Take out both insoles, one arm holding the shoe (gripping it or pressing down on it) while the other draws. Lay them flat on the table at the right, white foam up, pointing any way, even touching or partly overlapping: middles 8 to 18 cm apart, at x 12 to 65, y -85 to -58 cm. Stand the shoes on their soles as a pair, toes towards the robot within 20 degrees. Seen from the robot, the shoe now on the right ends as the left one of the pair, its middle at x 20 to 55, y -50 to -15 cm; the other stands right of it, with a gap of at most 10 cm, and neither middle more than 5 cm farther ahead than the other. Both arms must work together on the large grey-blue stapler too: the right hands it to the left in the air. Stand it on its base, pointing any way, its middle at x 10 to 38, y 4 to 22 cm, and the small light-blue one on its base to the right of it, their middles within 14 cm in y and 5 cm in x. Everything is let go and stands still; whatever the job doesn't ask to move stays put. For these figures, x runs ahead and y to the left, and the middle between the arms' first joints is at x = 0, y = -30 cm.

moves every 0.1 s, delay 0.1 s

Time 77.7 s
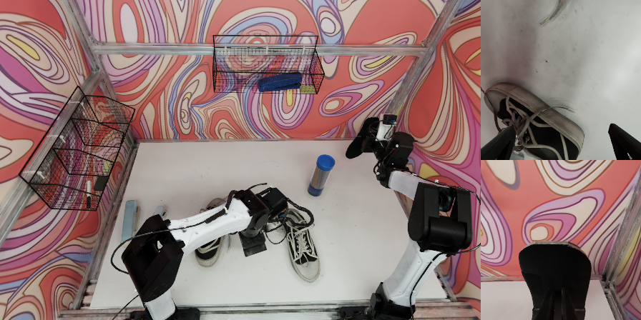C550 R618666429500511599600501500006 L504698339494597523534524409092

R532485509511500498495 L483492506502483495500
R534486508511500498495 L482492505501481495500
R534486508511499498495 L480492505501479495500
R532485509511498498495 L479492506501479495500
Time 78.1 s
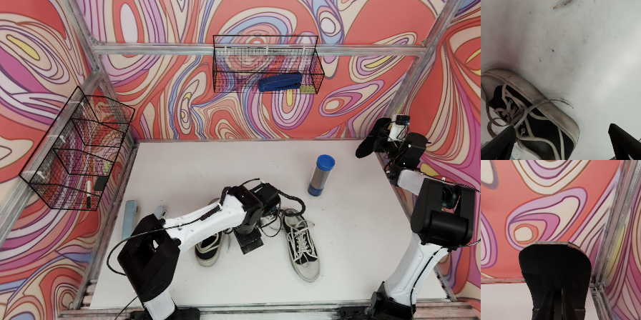C550 R630668431500510600600502500006 L500698340494598519547520414092

R523484506510499497495 L476492506501476495500
R511483504510500497495 L474492505500473494500
R502481504510500497495 L472492506499470494500
R497481505510499497495 L471492505499469494500
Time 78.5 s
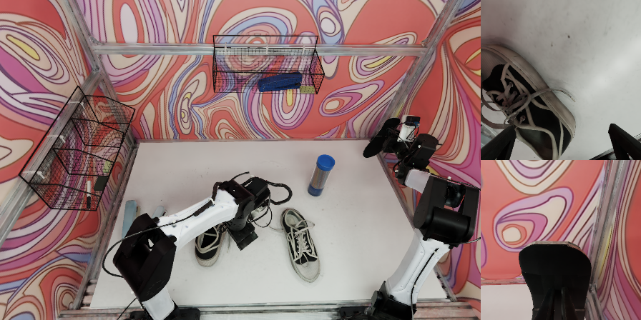C550 R638669431500509600600502500006 L493697342493599514565515426093

R498481505510499497495 L472492504498469494500
R498482505509500497495 L473492504498469494500
R499483505508500498495 L474493503498469495500
R499485503507500498495 L475493503499470495500
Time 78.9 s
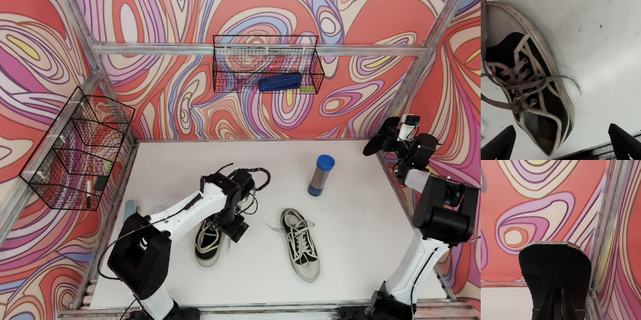C550 R638667432499506600600501501006 L485697343494600506584509447093

R501488501506501499495 L482492502501477496500
R502492500504501499495 L484492502501479496500
R502497500 L485492501501481497500
L484493502501481497500
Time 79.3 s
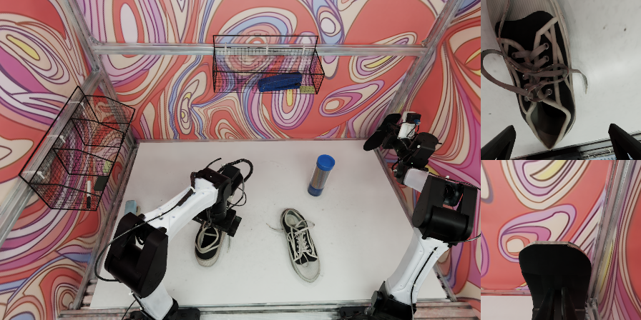C550 R637663433498500600600499502006 L480697344496600501594504466093

R501503500 L486492502502484498500
R501503500 L488492502502485498500
R500502500 L488492502502485498500
R501502500 L487492503502484498500
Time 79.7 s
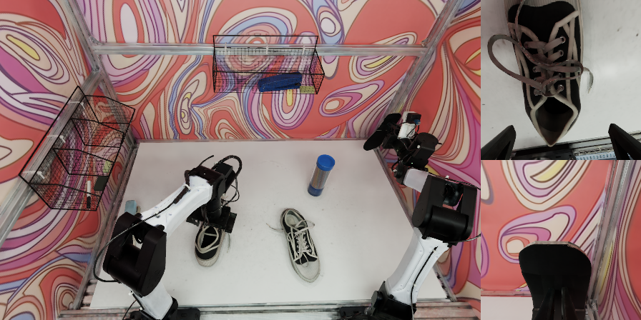C550 R637663433498500600600499502006 L477697344498600497598501478093

L487492504503485499500
R500502500 L490492503504489499500
R500502500 L493492503504492499500
R501502500 L495492503504495500500
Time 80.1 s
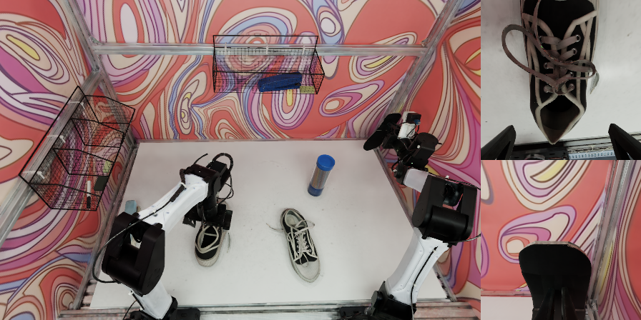C550 R637663433498500600600499502006 L474697344500600495599500488093

L495492503505495500500
L495492503505496500500
L495492503505496500500
L495493503505497500500
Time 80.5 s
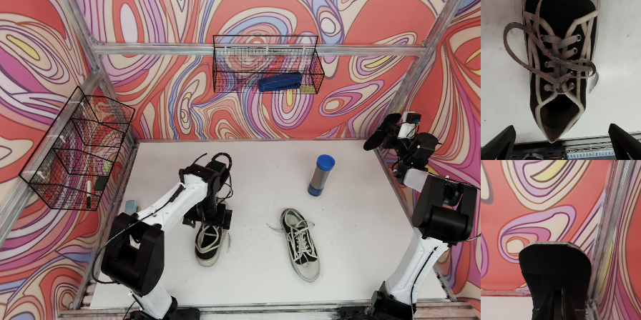C550 R637663433498500600600499502006 L474696344501600496600499490093

L496497503503497501500
L497500502
L498503501
L498503501
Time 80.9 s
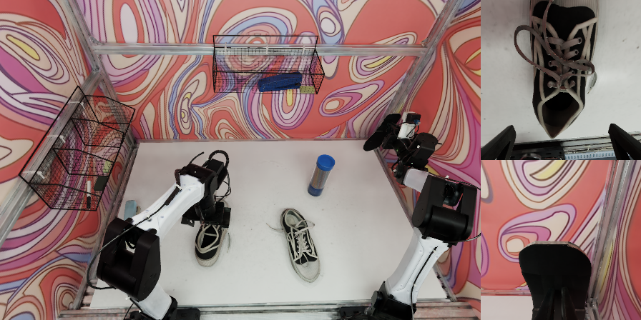C550 R637664433498500600600500502006 L474694344501600498600499493093

L498503501
L499502501
hold
hold
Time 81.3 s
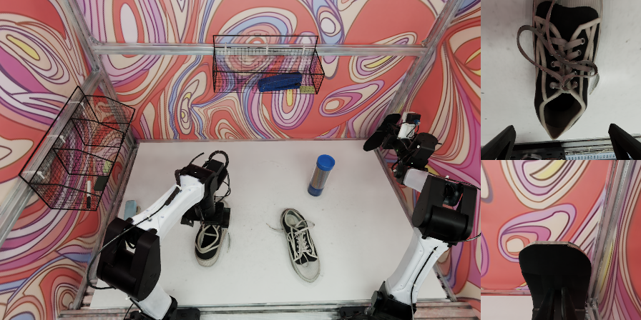C550 R637664433498500600600500502006 L473694344500600499600500493093

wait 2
L501514501
L501526502
L501537502499499500500
L502540505
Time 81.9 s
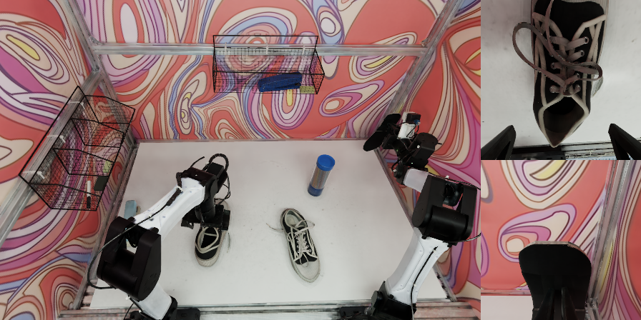C550 R637664433498500600600500502006 L473701343499600497600500493093

L503535508
L504528510503499498500
L504516510503499498500
L504508508503499498500
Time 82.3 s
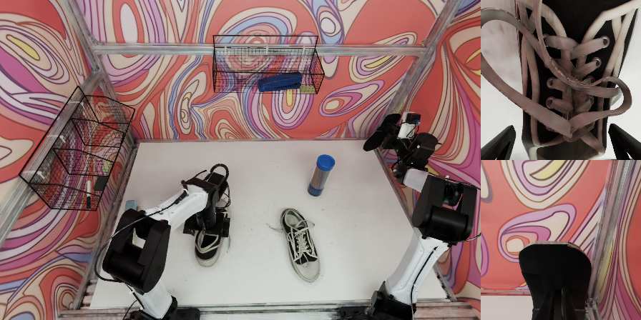C550 R637664433498500600600500502006 L473710344499600497600501494093

L503503506
L502503503
L501502501
L501502500
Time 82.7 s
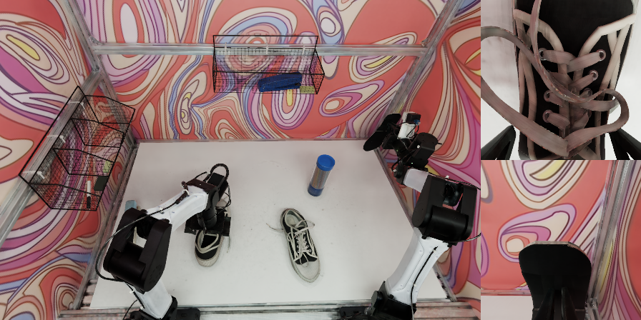C550 R637664433499500600600500501006 L473711345500600500600500494093

L501502499
L501502499
L500502499499500500460
L501501499499500500460
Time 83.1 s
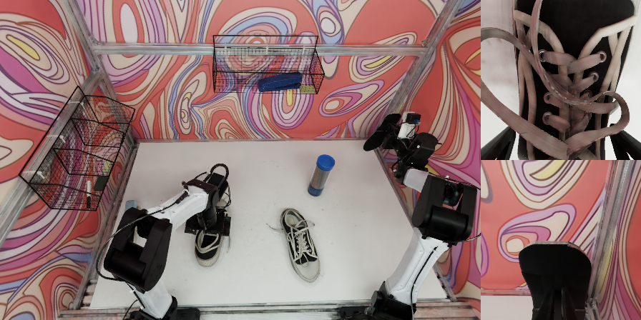C550 R637664433499500600600500501006 L473711345500600499600500495087

L501500499499500500460
L501500499499500500460
L500500499499500500460
L501490499
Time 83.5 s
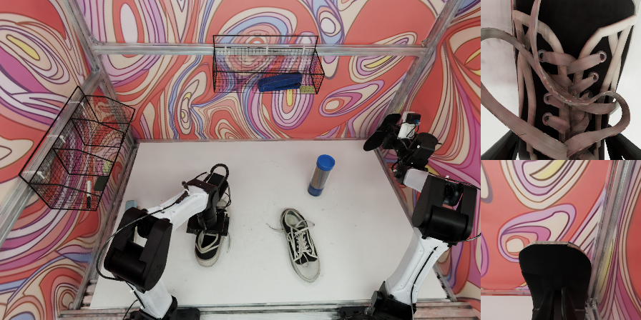C550 R637664433499500600600500501006 L473711345500600499600500494081

L501480499
L500471499
L501462500
L502467503
L502475503503500498490
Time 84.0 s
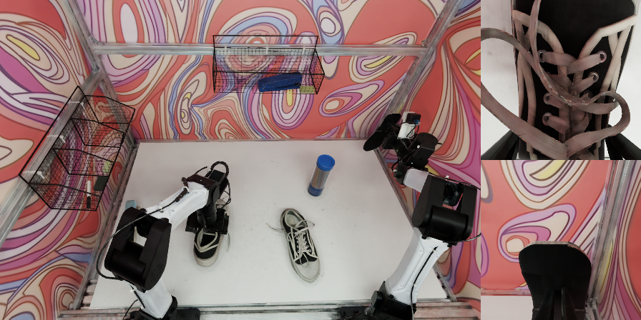C550 R637664433499500600600500501006 L473707345499600495600501495081

L502482502504500498490
L502484502504501498490
L502484504505501498490
L503484504505501498490
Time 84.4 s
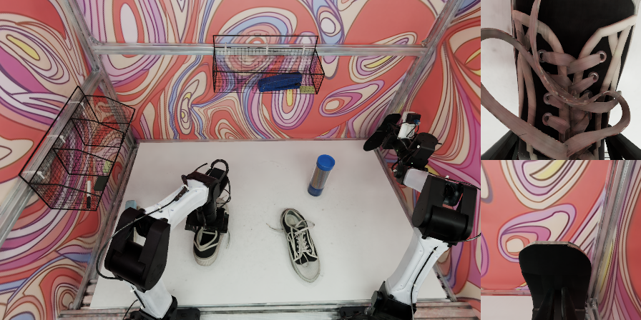C550 R637664433499500600600500501006 L473705344498600494600501495081

L503485505505501498490
L503487505504501498490
L502492504503501498490
L501498502
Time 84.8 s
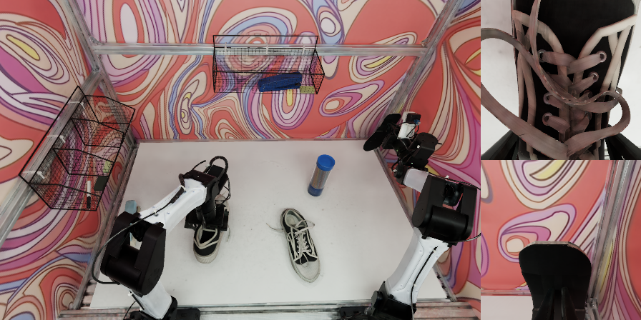C550 R637664433499500600600500501006 L473701345500600498600500495081

hold
hold
hold
hold
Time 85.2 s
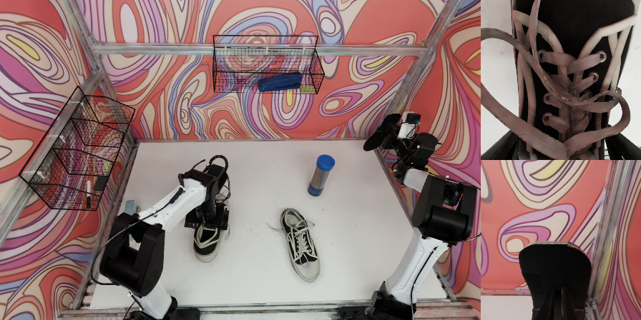C550 R637664433499500600600500501006 L473701345500600499600500495081

hold
hold
hold
hold
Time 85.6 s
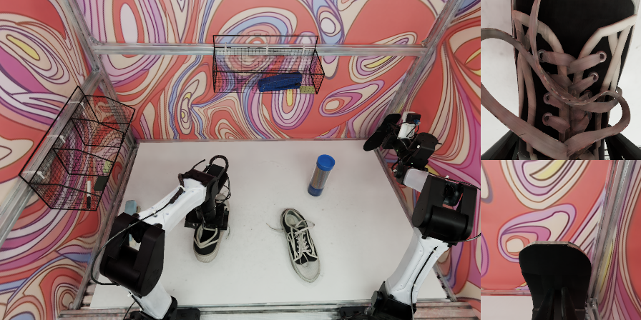C550 R637664433499500600600500501006 L473701345500600499600500495081

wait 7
R500511491499500500495 L499501499499512501490
R500522482 L499501499499524501490
R499533472 L500501499500537501490
R499533465499500500495 L500501500500544500490
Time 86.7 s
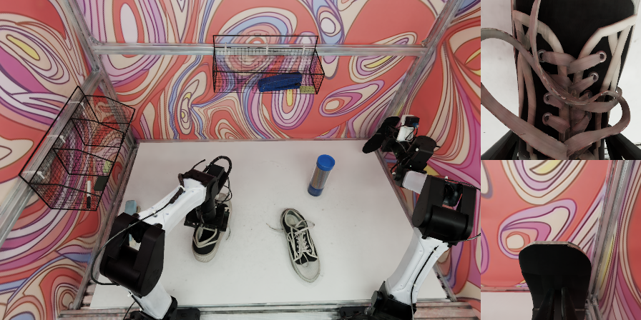C550 R637669431499502600600500501006 L473701345500600499598499482081

R499516470 L500501500500540500490
R497504468505498498495 L500501499500545500490
R495497465507497497495 L500501499500550501490
R495500465505498498495 L499502499500547501490
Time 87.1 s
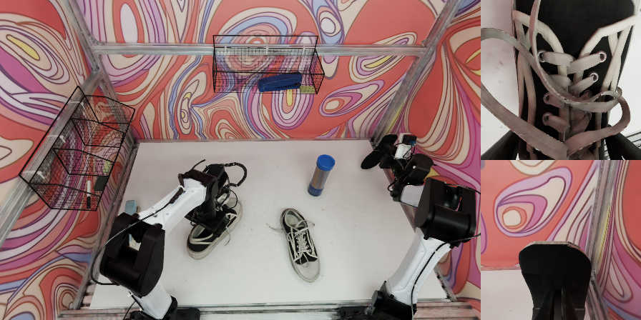C550 R638681421501506600600502499006 L474701345500600498583499445081

R496506464503498498495 L499501499500549501490
R496512463 L499502498499551501490
R496514464 L499501498499548501490
R496519464 L499501499500551501490
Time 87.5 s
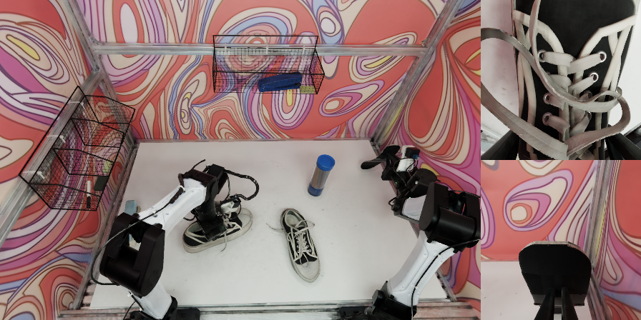C550 R638685411499503600600501501006 L474701345500600498550498413081

R496522465499499499495 L499501499500554501490
R496520470 L500501499500549500490
R496525474497498500495 L500501499499551500490
R494527477497498499495 L500501498499555500490
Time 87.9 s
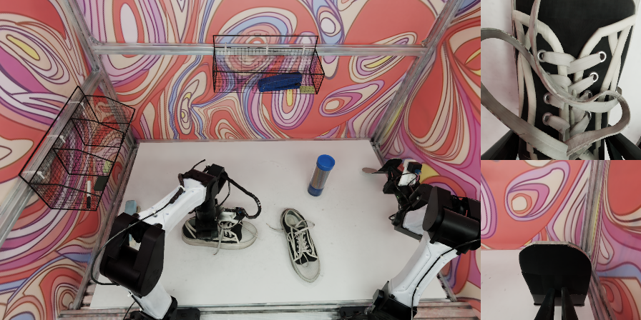C550 R639691401501503600600501499006 L473701345499600499504499400081

R493530480497498499495 L500501498499554500490
R493531483496498499495 L500501498499551500490
R494520489498497499495 L513501501499542500490
R494511492499497499495 L527500503499534500490
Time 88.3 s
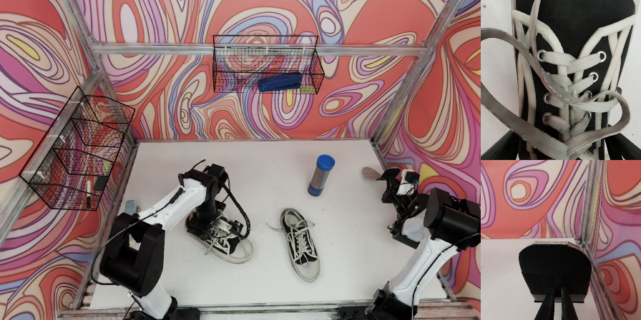C550 R639699397501506600600501499006 L473701345499600499452499412081

R494505493499497500520 L540500505498528501490
R493505494499498500520 L548500505498525500490
R494506494498498501516 L538501502497519501490
R493506494 L534502498496518501490
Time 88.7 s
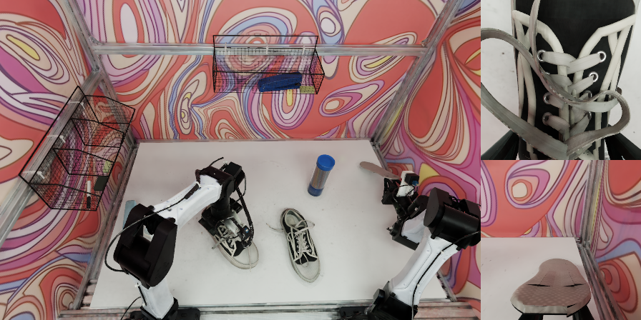C550 R639699396500505600600500500024 L485701348499600501431500427081

R495505496 L535503497496518502490
R497502497 L531503496496516502490
R499498495497499499500 L535504494496518502490
R500496491495500499500 L536505494496518502490
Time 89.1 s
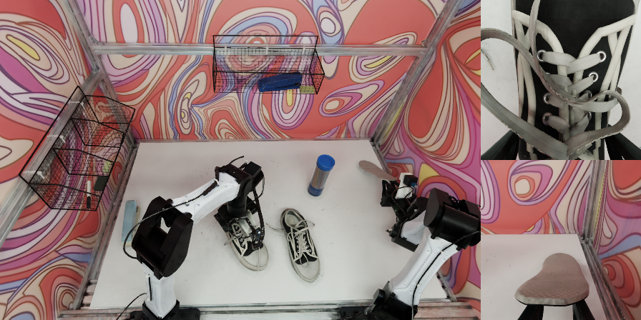C550 R637701395499507600600501501025 L497701350499600502420500441081

R500494492495500500500 L528504494496515502490
R500487491495500499500 L529506493496515502490
R500488489493500500500 L527506491496516503490
R500490485490500500500 L529506492496516502490
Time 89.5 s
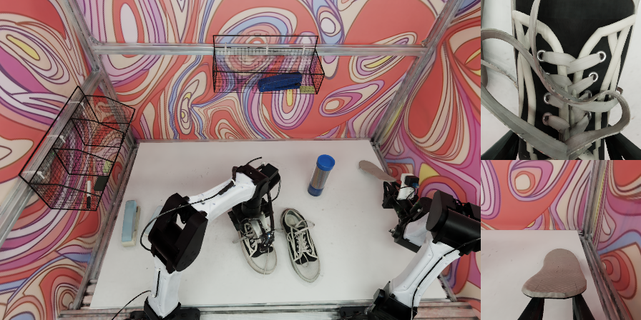C550 R637700392499512599600500501025 L508702350499600502411500454081

R500492484489500501500 L529507491497516502490
R499495484488500501500 L521509490496513503490
R498500484487500502500 L515511490496510503490
R497501484486499502500 L507517491496507503490
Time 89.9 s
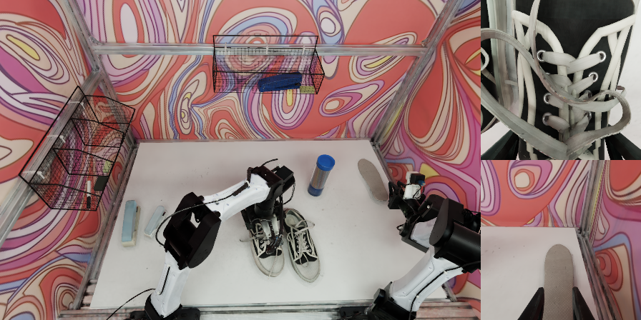C550 R638694387500520598600498501025 L518704350500600502405501469081

R497501485486499502500 L502521492496504503490
R497499486487499502500 L501523493497503502490
R497497488488499502500 L499527493496502502490
R498493489489500502500 L498523492496501503490
